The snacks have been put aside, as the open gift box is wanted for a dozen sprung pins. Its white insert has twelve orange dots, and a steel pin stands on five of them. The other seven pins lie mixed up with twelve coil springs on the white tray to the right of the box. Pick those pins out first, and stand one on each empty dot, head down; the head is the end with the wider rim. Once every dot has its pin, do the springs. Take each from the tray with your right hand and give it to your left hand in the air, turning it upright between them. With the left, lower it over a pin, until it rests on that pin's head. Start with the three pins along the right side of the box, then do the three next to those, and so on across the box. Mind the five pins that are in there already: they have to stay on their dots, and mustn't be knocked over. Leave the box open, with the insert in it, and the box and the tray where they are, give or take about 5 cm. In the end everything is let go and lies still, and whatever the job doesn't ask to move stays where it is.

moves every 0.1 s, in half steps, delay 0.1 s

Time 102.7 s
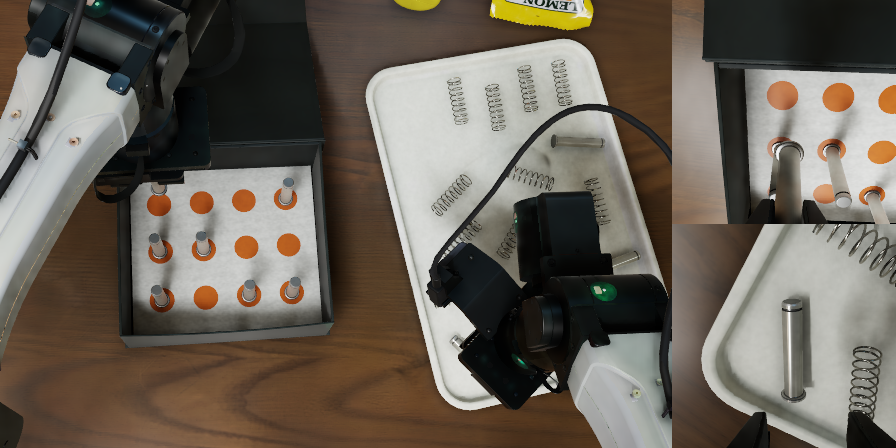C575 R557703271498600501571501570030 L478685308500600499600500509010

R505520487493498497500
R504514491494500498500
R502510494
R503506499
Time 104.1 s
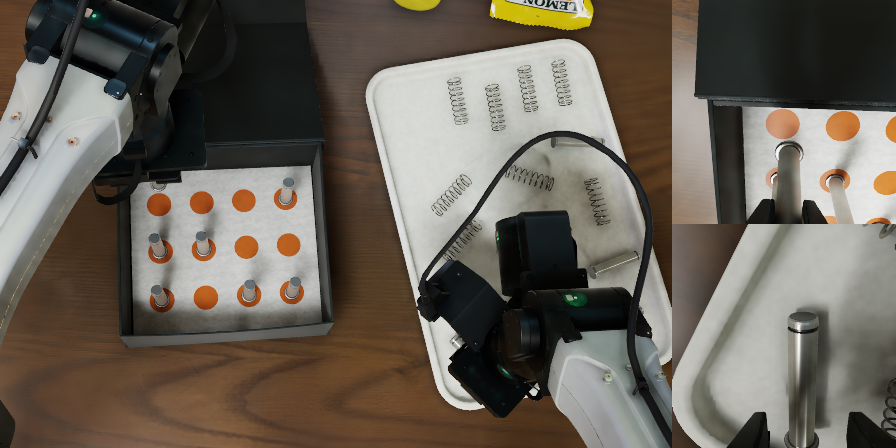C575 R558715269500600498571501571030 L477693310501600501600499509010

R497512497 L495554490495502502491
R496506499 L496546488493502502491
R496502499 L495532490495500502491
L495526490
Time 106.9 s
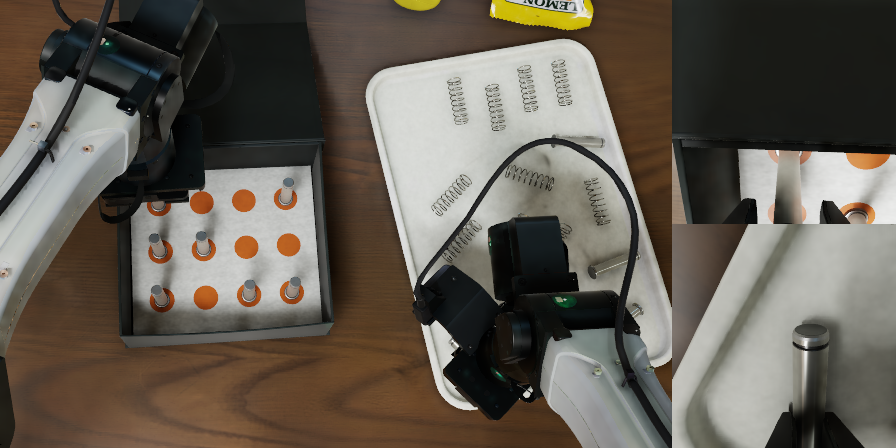C575 R557716268500600497571502570010 L476701309500600500600500509023

R465402523519488529492 L500484500
R434384543538480558492 L500462500
R399386544553468585492 L505430504501498498500
R380394543562460599492 L511408511504494495500
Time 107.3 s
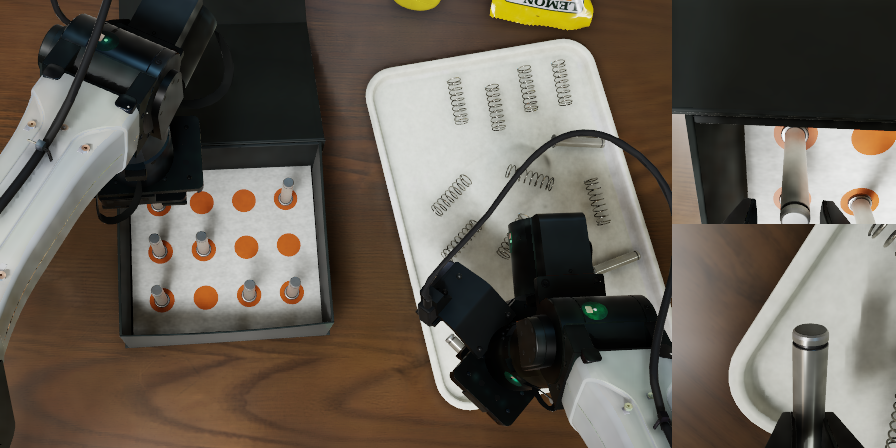C575 R551703270481598507566508575010 L476697307499600497600501509023

R366400536568456606492 L538412491497464481505
R362404519567456608492 L566426470488434470505
R366412514558464594492 L589438449476410463507
R375420507545470578492 L603432439469396458505
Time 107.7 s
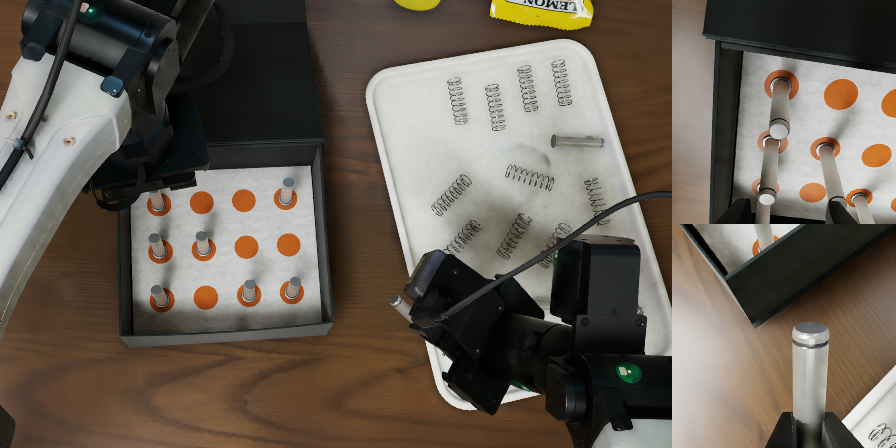C575 R533692280436569534548500588010 L481687304508599491595496532030

R401444496520480553492 L614420435463390458507
R427466489498488533492 L611410430456388459505
R461478489492496520492 L610408423452396464506
R481484493493498512492 L609410418448406467500
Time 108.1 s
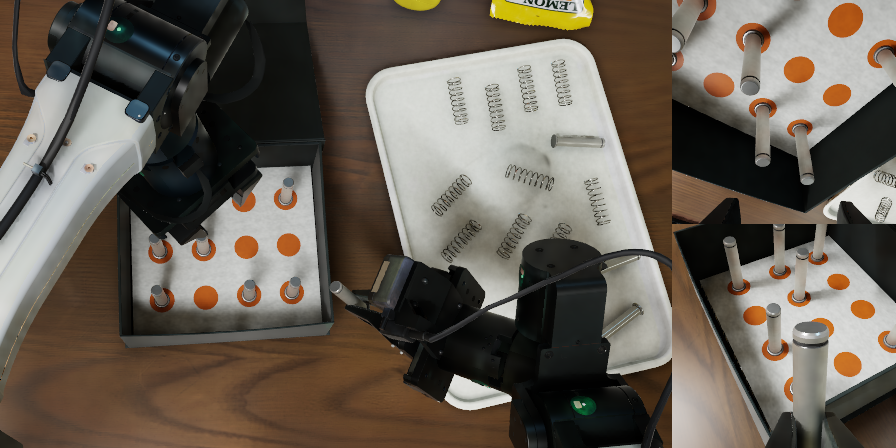C575 R520686281422551535540498592010 L496679295531594484564492576037

R492490493494498509492 L599428423459434478500
R491488494497496507492 L587444431472458485500
R491488494498496506492 L560470451485476490500
R493488495500496506492 L538486468492486493500
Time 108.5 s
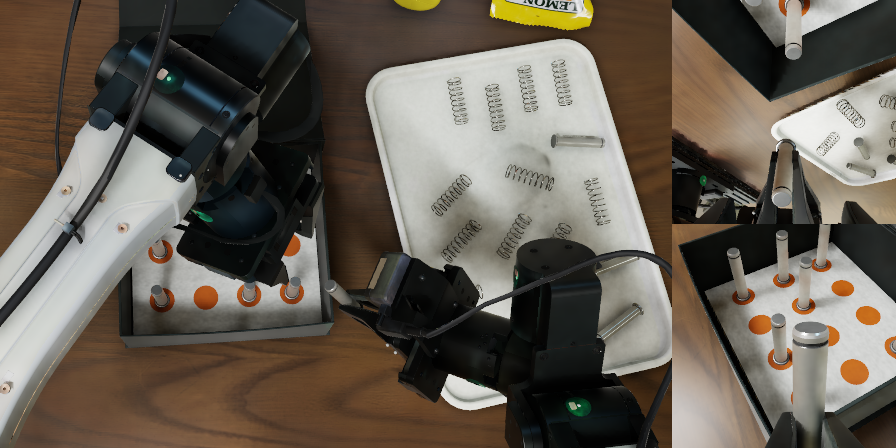C575 R520686280421551535541501591010 L511674286542588479543501590039

R494488498500496504492 L517488479493490495500
R496490499 L508482484498494495500
R497492501 L508478486498496495500
R499492504 L506476485
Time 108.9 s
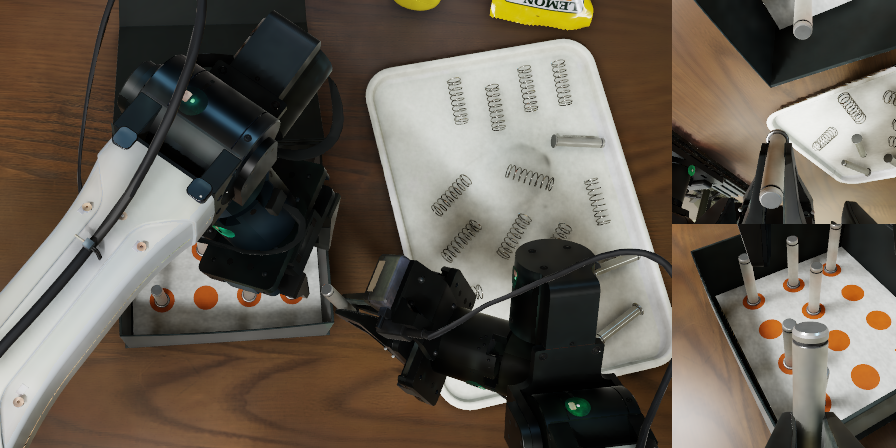C575 R519686279420550533539503592010 L512675285543588478539504592039

R500494504 L508474486500500494500
R500494504 L508474486500500494500
R500494504 L505476487
R500494504 L503484493
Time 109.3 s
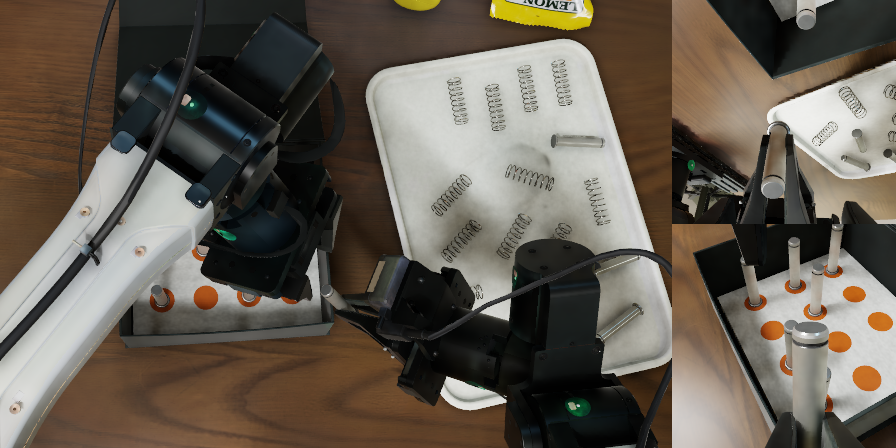C575 R519686280420550533539503592010 L513673284545587479539502592039

R500496504 L501494496
hold
hold
hold
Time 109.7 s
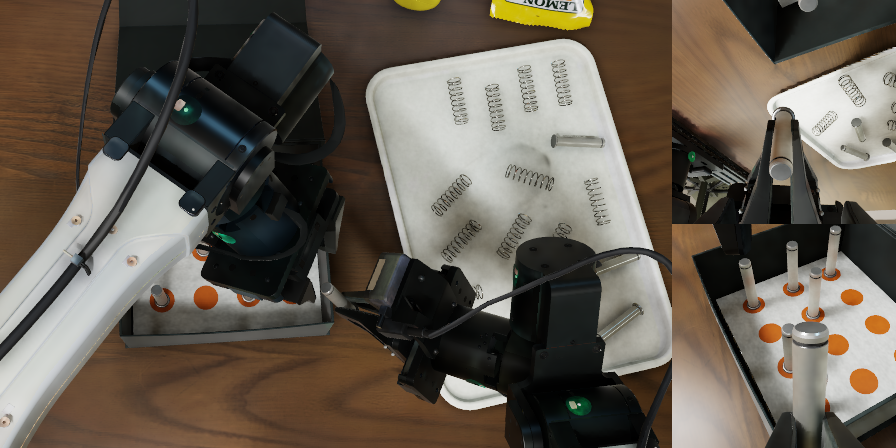C575 R519685280420549533539502592010 L513672283546586479539502592039

hold
L509520495
L516538491
L520544488
L517538489
L509520495
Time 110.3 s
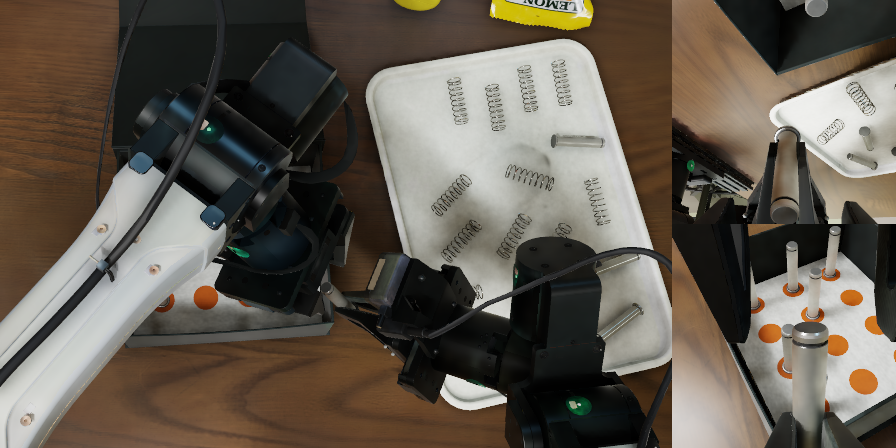C575 R519685280420549533539502592010 L516678281545586478540503592039

L503508499
hold
L499498504
L499498504
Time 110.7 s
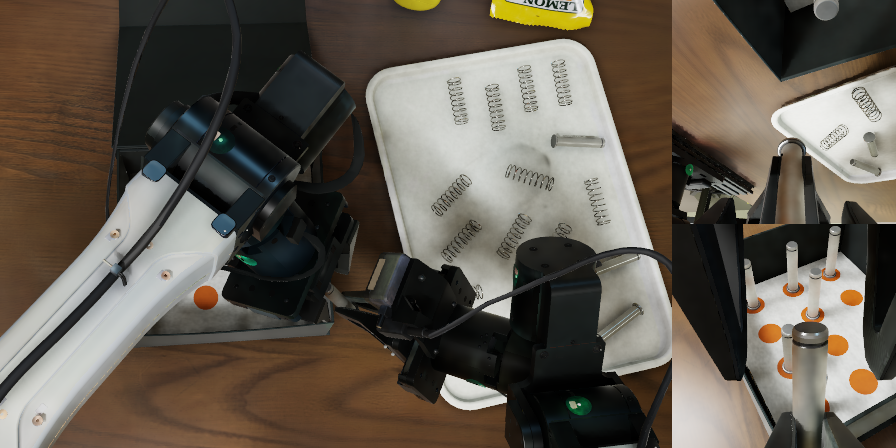C575 R519685280420549533539502592010 L516679280545586477539504592039

L499498504
L499498504
hold
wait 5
L499502502502500501460
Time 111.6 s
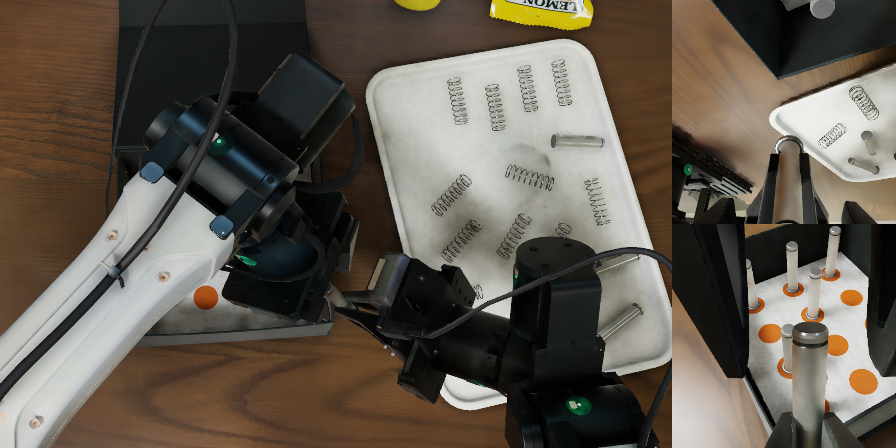C575 R519685280420549533539502592010 L516679281545587478539503592039

L499502502502500501460
L500500500500500500486
L500500500500500500491
L500500500500500500491
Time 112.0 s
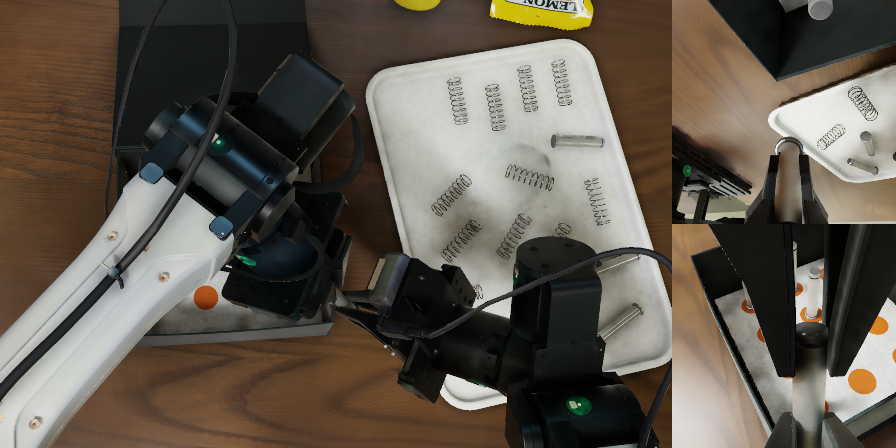C575 R519685280420549533539502592010 L516679281545587479539502592010

L499500502500500500491
R501500498499500502521
R503498499499500502521
R519488490500500500515
R534478483
R574480486502494479500 L491500501509514504491
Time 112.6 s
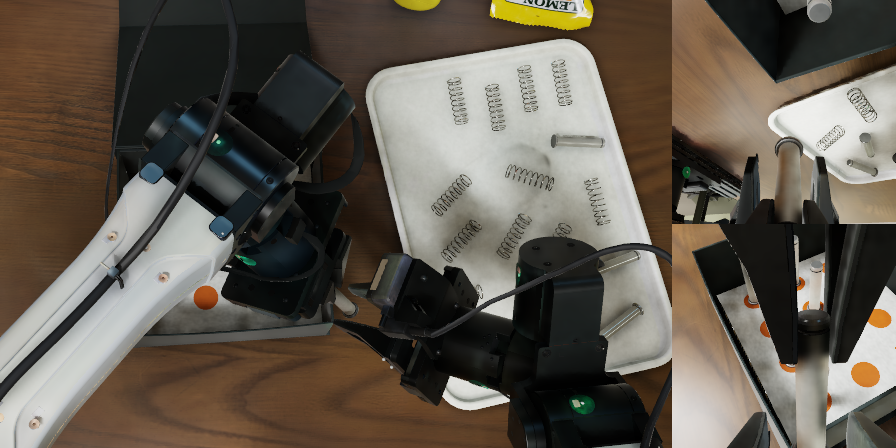C575 R522686278421552532541506591030 L516679281545587479539502592010

R603484495506486462500 L481500503519528507491
R622506518515472435500 L462500509537554516491
R634540531516460416500 L449496514552578520491
R644564533506454402500 L442490522559598525491
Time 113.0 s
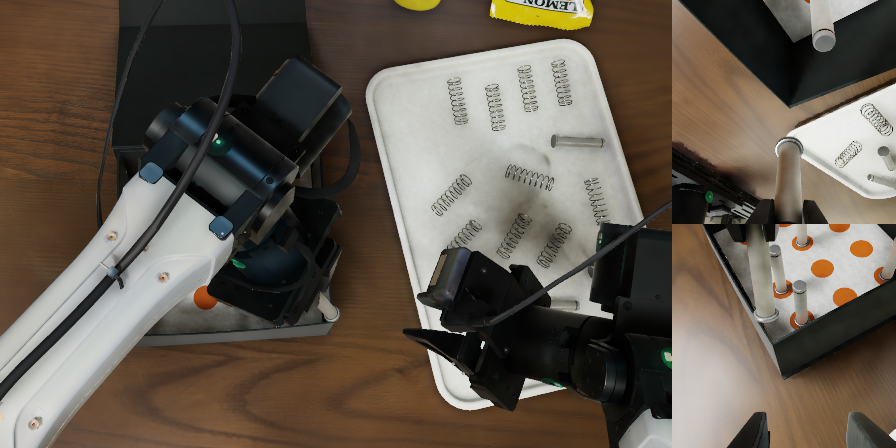C575 R539684279434571524536502593030 L511681281534592481555497583010

R655572526498452396500 L437486525559610530491
R660572520487452396500 L438484527556618533491
R664570515480454398500 L435486528550620537491
R640572505477462416500 L431494529539598532491
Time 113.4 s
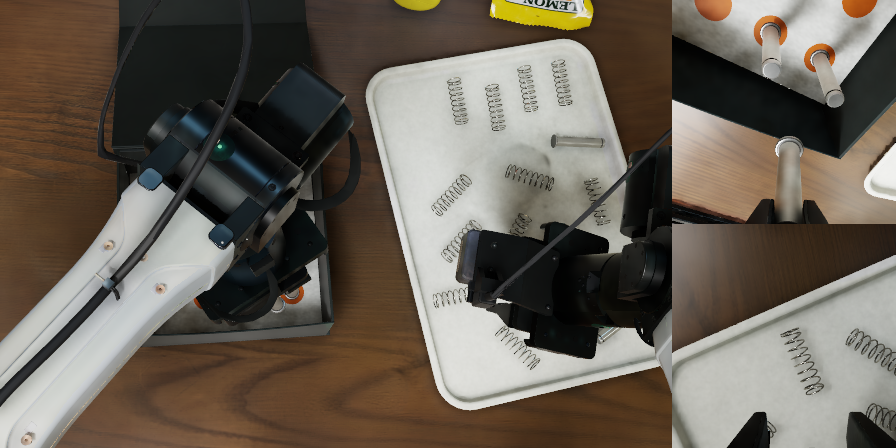C575 R560694285472595510512493599030 L501681282512599491591493542010

R614572495477470433500 L425500527528576526491
R575560491483482457500 L436514516517548517491
R547546490489490474500 L452526513508528512491
R526530484492496486500 L470520510503514508491
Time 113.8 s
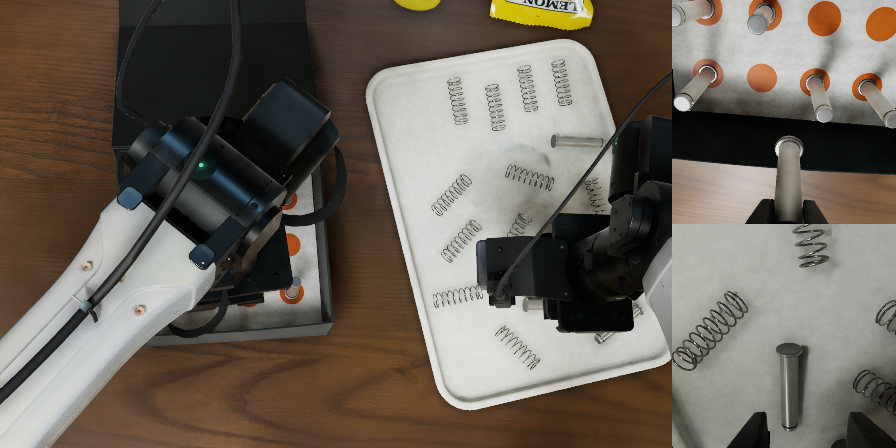C575 R572702287496600501498499600030 L493682284502600499599499512010

R515524478490498492500 L483510506502508505491
R510522474489500496500 L491502507503506503491
R508520475491500496500 L491500507
R508520475491500496500 L491500507
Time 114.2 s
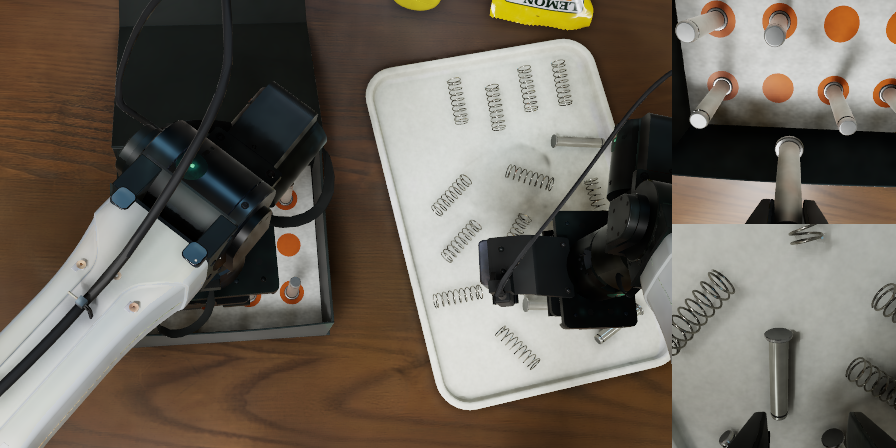C575 R573703288498600502497498600030 L491684284500600499600500509010

R506520474490500498500 L493500508
R505514481493500497500 L493500506
R504510489 L496500505
R503506493
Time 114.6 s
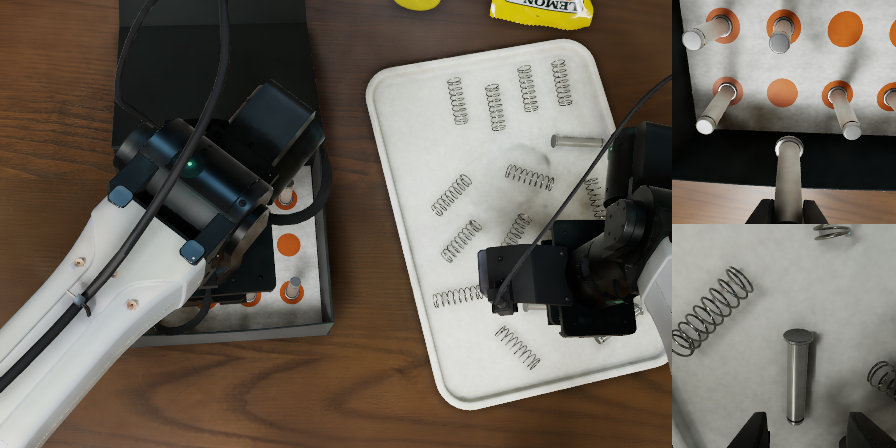C575 R574705285500600499497501600030 L491684285499600500600501508010

R501502496
hold
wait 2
R500520500499504502500 L496518499
R502542501499506502500 L492536499
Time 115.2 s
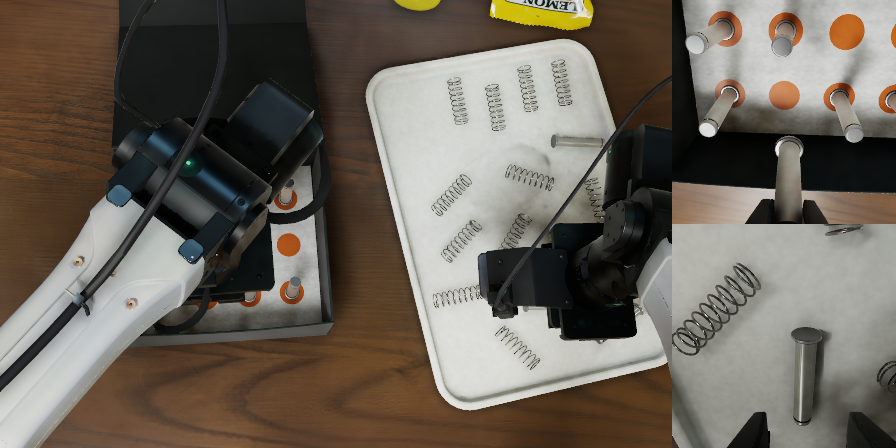C575 R574706285500600498497502600030 L491684285500600501600500508010

R501556496497506501500 L491554496
R498554495 L491562496
R497538497 L494558493
R498526499 L496556494
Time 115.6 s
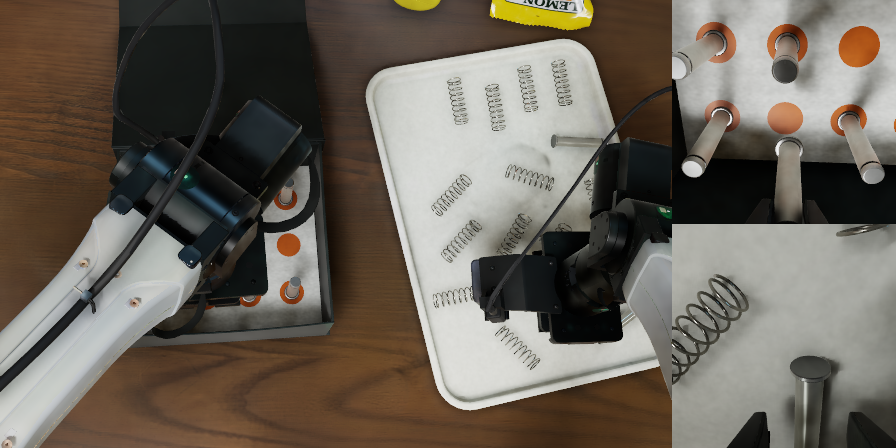C575 R575715284500600497498503600030 L489694285500600501600500508010

R498512499 L498544495
R498504499 L498538495
R497500501 L498528495
L498520495
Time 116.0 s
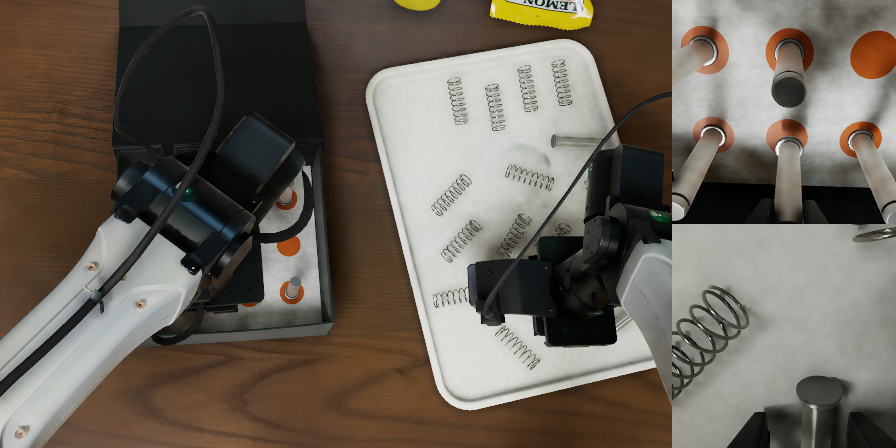C575 R575717284500600497498503600030 L489699285500600502600500508010

L500516496
L499514497
L499514497
L500514496
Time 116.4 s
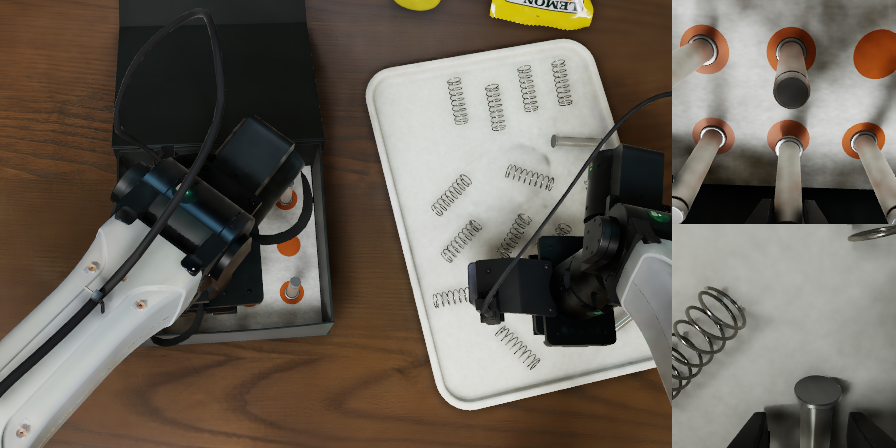C575 R575717284500600497500503600030 L489699285500600502600500508010

L500514496
L499514497
L499514497
L501508498
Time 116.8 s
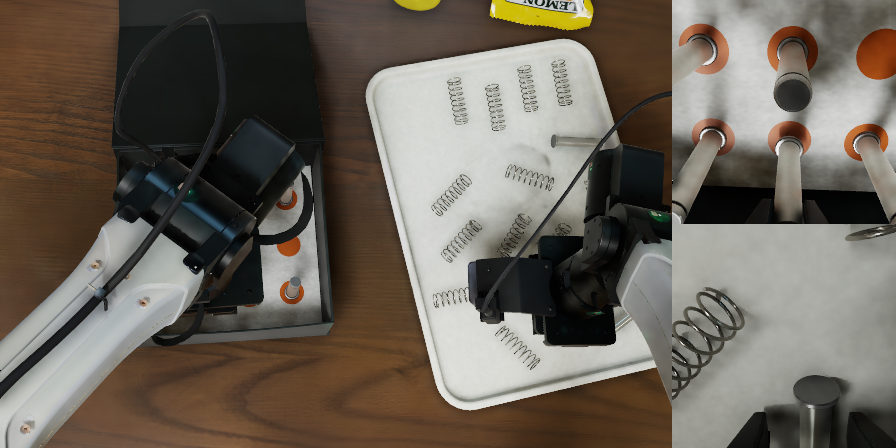C575 R575717284500600497500503600030 L489700285499600501600501508010

hold
hold
hold
R500500500502500501471 L500502500
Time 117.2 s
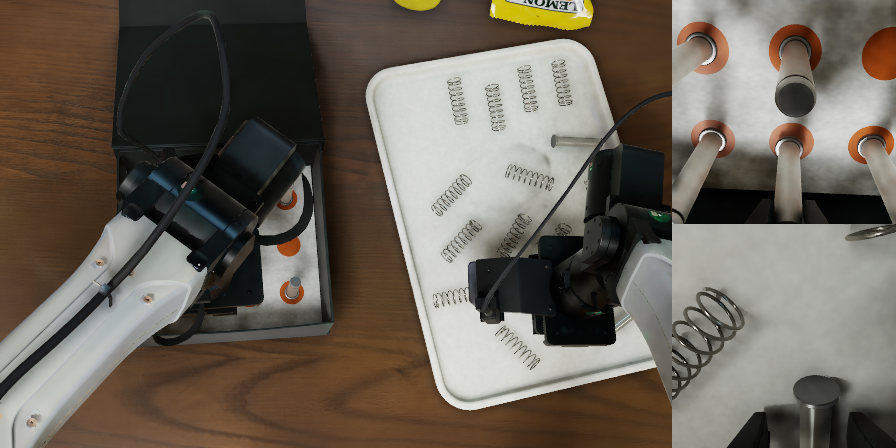C575 R575717284500600497500503600030 L489701285499600500600501508010

R500500500502500501471 L500504500
R499500497500500500491 L501506498
R499500497500500500492 L501508498
R499500497500500500492 L501506498
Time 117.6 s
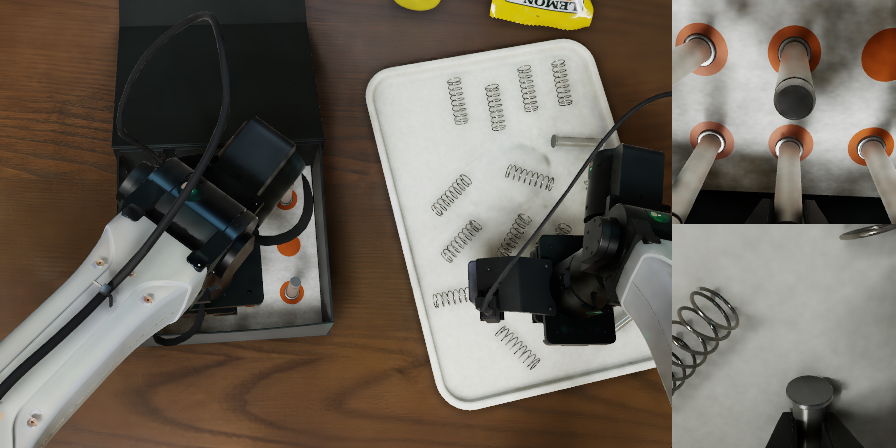C575 R575717284500600498500502600010 L489701285499600500600501508010

L501504498
R499490502503500499492 L501502498500500500515
R502482505507500498492 L501502498500500500514
R500458504504500500492 L500502500500500500511
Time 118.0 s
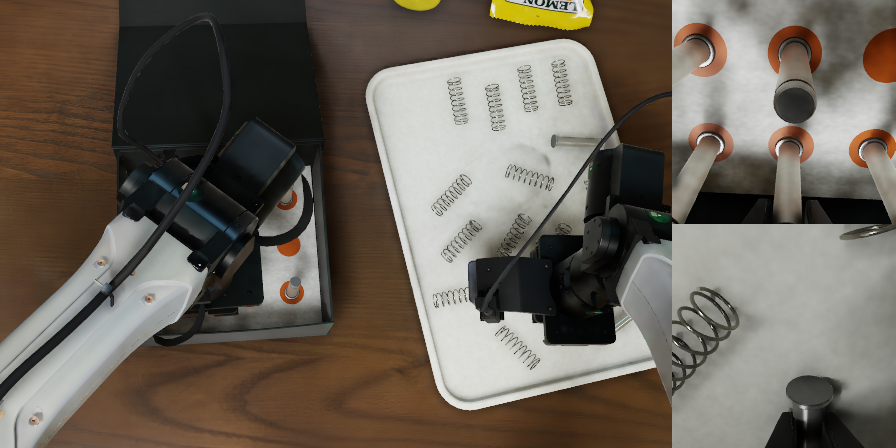C575 R575717284500600498500502600010 L489702285499600500600501508023

R500434504502502501492 L500500500
R483414517500532511492 L500490500
R468402537503564519492 L501482498
R448418544500594528492 L502466501
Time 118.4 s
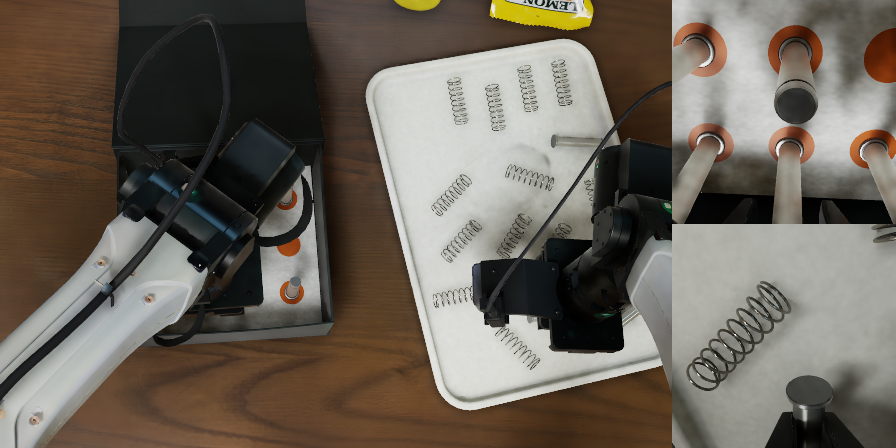C575 R573708281496599490511510599010 L489702285499600500600501508023

R436436544494610532492 L503450503
R428450543484620535492 L508434512506500496500
R421460538475624537492 L511428515509500495500
R417466536463624539492 L517422517509498488500
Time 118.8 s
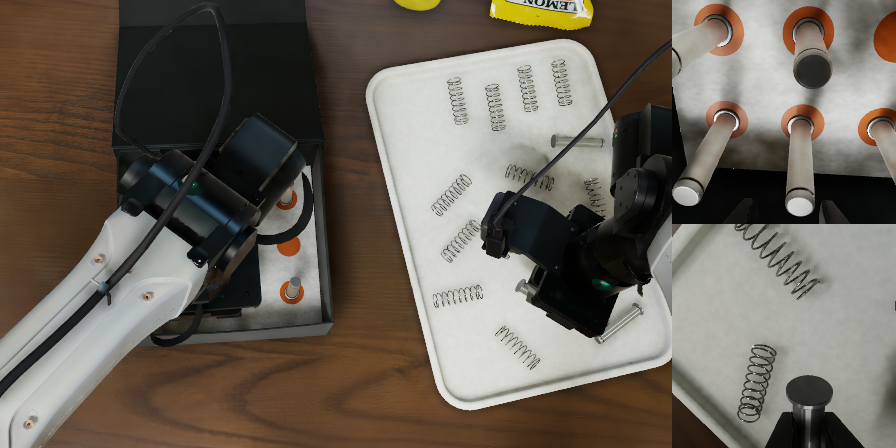C575 R565700285478597491560521577010 L488697283497600497600504508023

R415462536457622539492 L523416518511498483500
R414460537449620538492 L540410524511494466507
R414458537442616538491 L553406525512490453507
R415458536437614535491 L563400527512488442508
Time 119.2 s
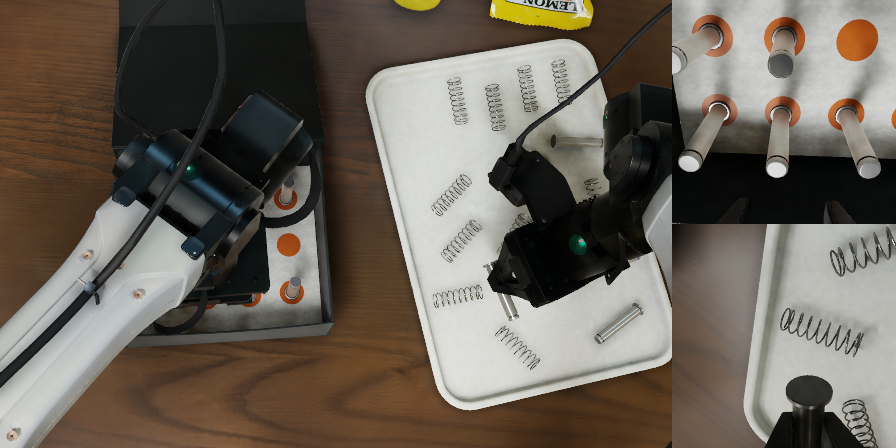C575 R555697288457589486586546523010 L491689286505600499599495510029

R415458536430610535491 L571396528512488436505
R413454535423606532491 L574396525510488435507
R415454536419602533491 L571396521507488438505
R417454536412596532491 L566400517505490448500
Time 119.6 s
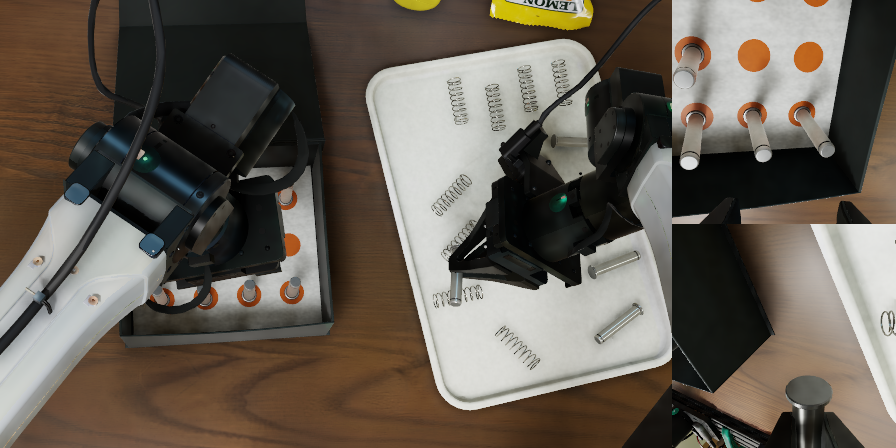C575 R544693291438576483575552459010 L501681291532595505593468515038

R418452534406592532491 L561402515503494458500
R420452535403586529491 L555422513505496472500
R420452535401580528491 L551446513504498480500
R416456529413566526491 L540478507501498487500
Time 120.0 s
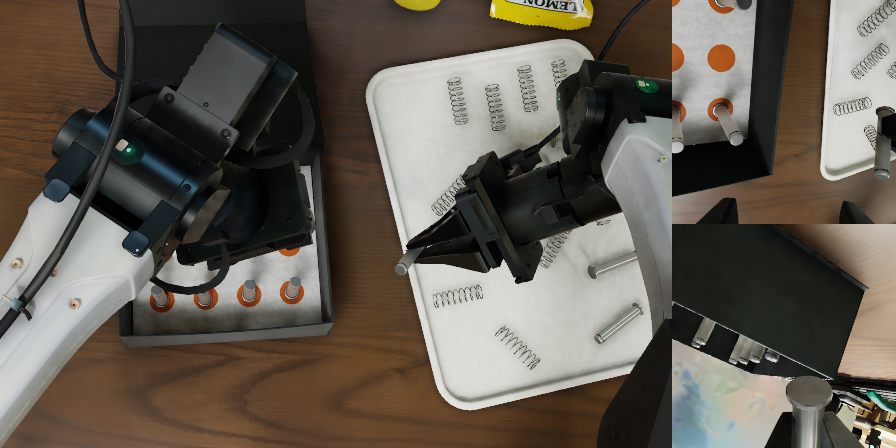C575 R533688293422560481542527413010 L508672294545589508587454517038

R411460523424552524491 L537496504499500491500
R423468517450534517491 L534502500500500494500
R435478511469522514491 L530506499
R459484506479514509491 L527510498
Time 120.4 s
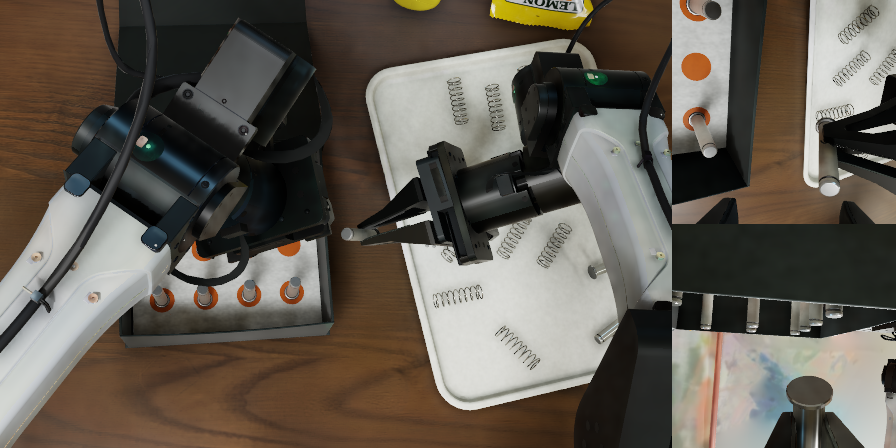C575 R522686295415550482523503403010 L512673296547588509586452517038

R476482501486510508491 L522518494
R486478503494506509491 L520524493
R490478505499504508491 L520524493
R490478505502502507491 L517518494
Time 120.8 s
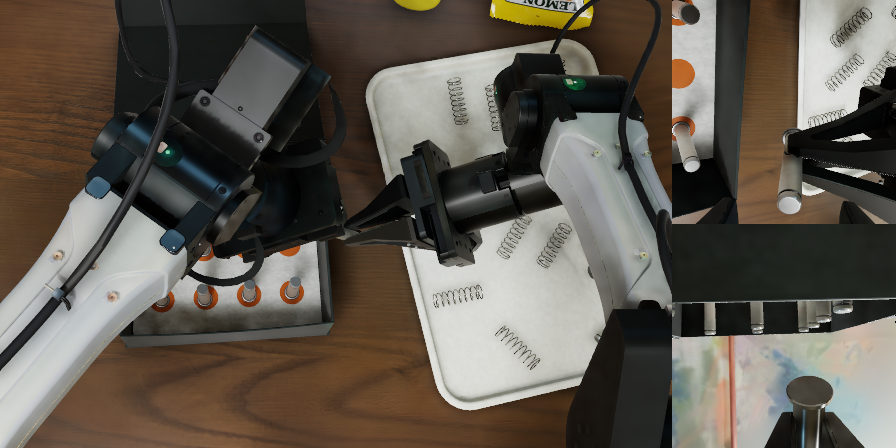C575 R520686295414548481519497402010 L514676296548587509586451517038

R490480505502502507491 L515514495
R490480503502500505491 L511508494
R492484503 L509504493
R497486503 L509502493
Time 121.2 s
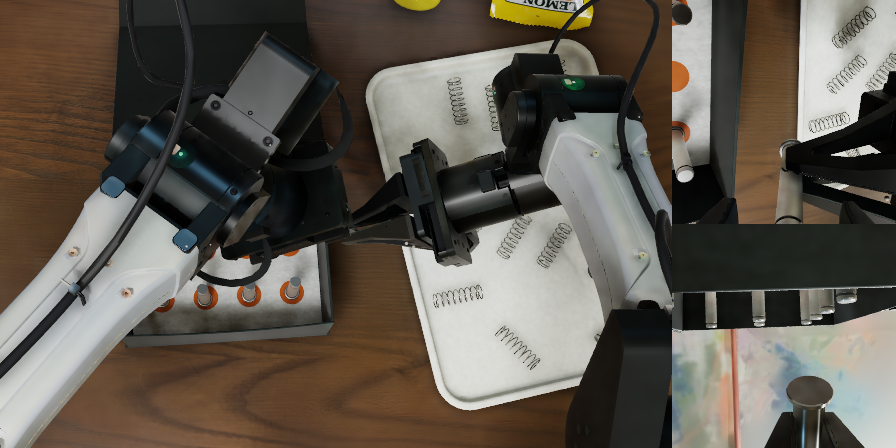C575 R519685295413546481519496402010 L515678296548587509586452518038

R498488506 L509500493
R500490504 L509500495
R501494503 L509500495
R499496502 L506500496
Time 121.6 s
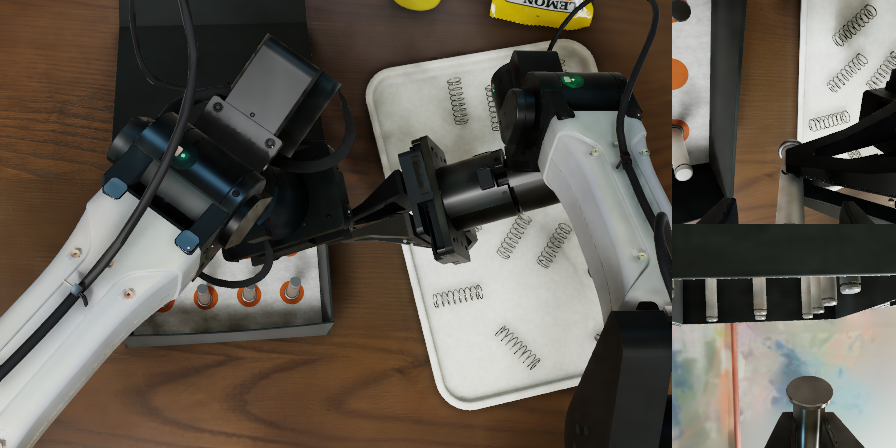C575 R519684296413546482519497402010 L516678296548588509586452518038

R499496502 L503498497
R500498500
hold
hold
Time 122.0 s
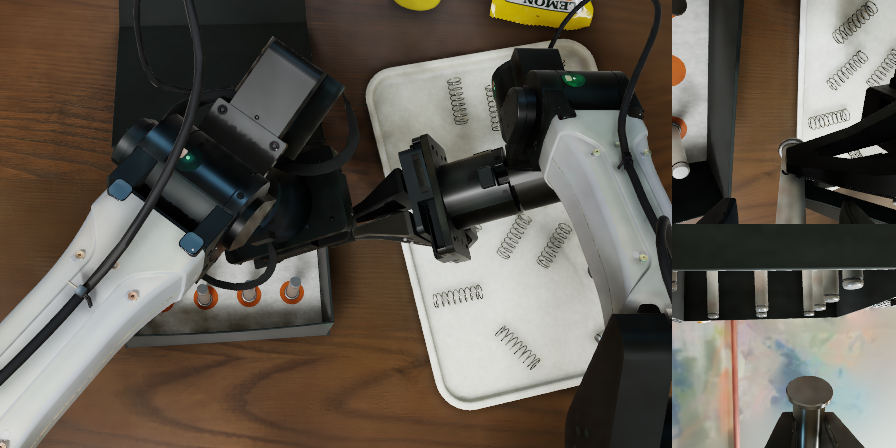C575 R519684296413546482519498402010 L516678295548588508586452518038

hold
hold
L502498501500500500462
L502498501500500500462
L500498500501500498487
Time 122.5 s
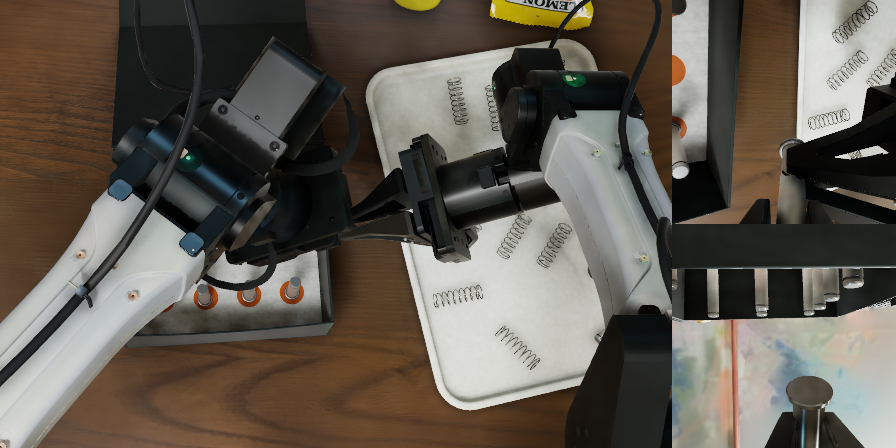C575 R519684296413546482519498402010 L516678295548587508586451518010

L500500500500500500491
L500500500500500500491
L500500500500500500491
R502502501500500500521
R503500499500500500521
R524490505500500500515
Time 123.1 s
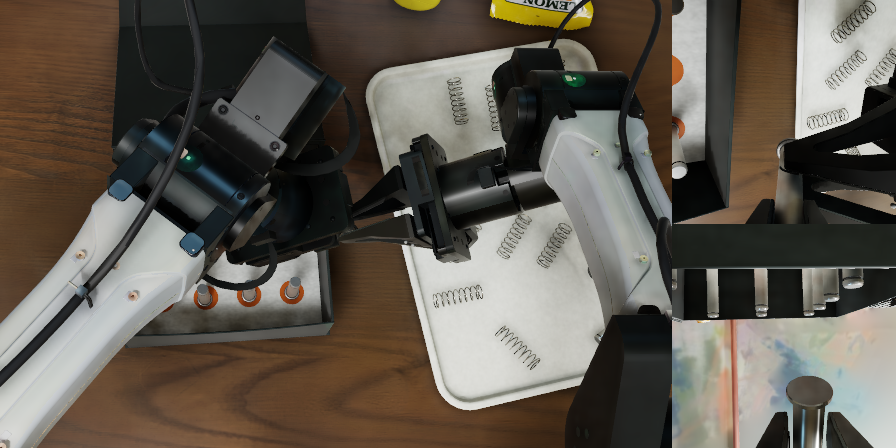C575 R519684296413546482519498402029 L516678295548587508586451518010

R546480509
R574488529533486493500 L475502514500502515491
R598510547563470488500 L449502527501504530491
R599540549583450481500 L408502559506512556491
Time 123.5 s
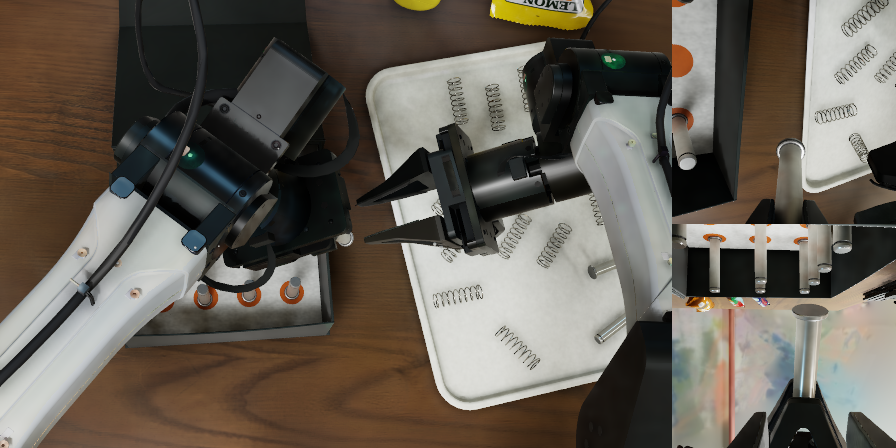C575 R527676298414549484523509403030 L514680294541591503589459519010

R594560545591436476500 L375496589512518573491
R588566539593426472500 L368502601515518566491
R591566538592420469500 L375512595516516552491
R592566538586414467500 L407520562508512533491
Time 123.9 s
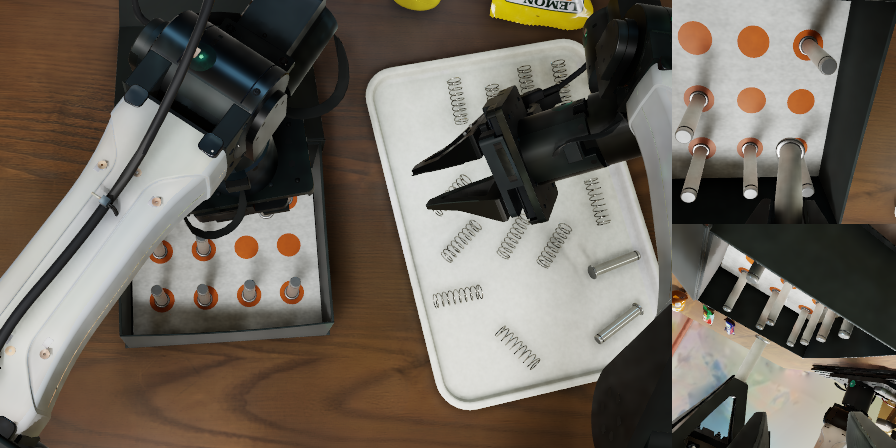C575 R539679306425565488554549431030 L497681305510600501599490513010

R596568540582408466500 L438524538502510522491
R596568540576402465500 L466514521501508513491
R599568539570398465500 L480504514502506507491
R599566539564394463500 L483494511
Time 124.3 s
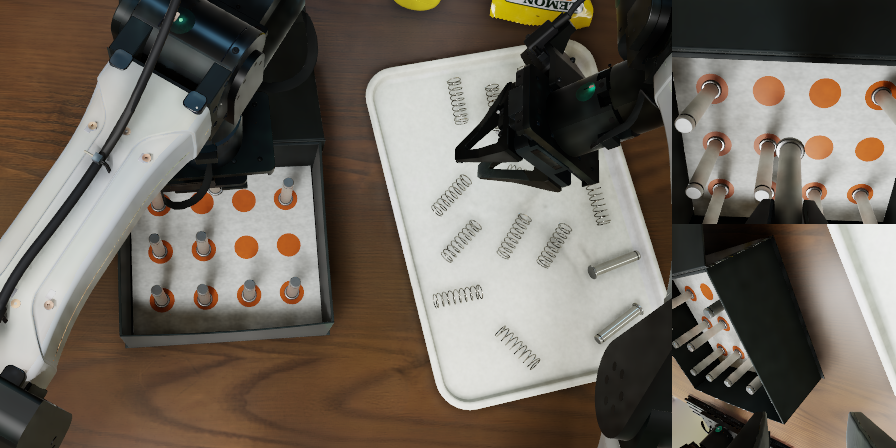C575 R551683314442581492582557489030 L491685308501600500600499509010

R601566537558392462500 L485492511
R601566537552388460500 L486492509
R602566536546386460500 L486492509
R603566538538382459500 L487492510
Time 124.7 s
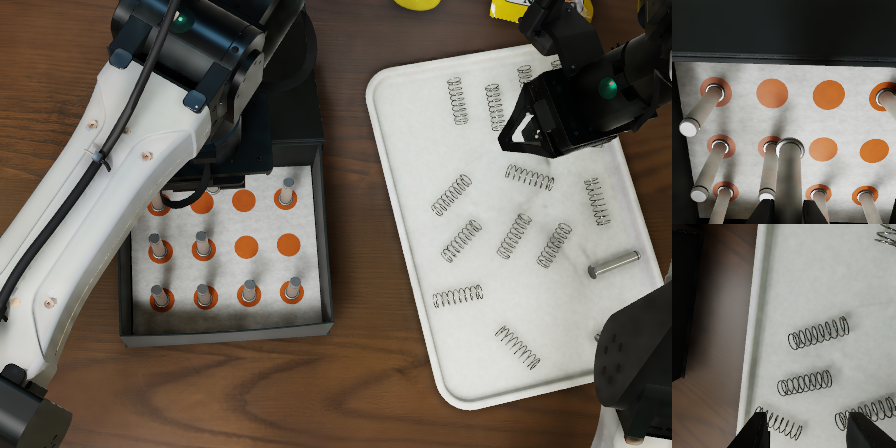C575 R562687320462592495579535550030 L490685308501600501600499508010

R603564538532380457500 L491494507
R603566538526380456500 L497498503
R603564534517380455500
R593572530512396459500
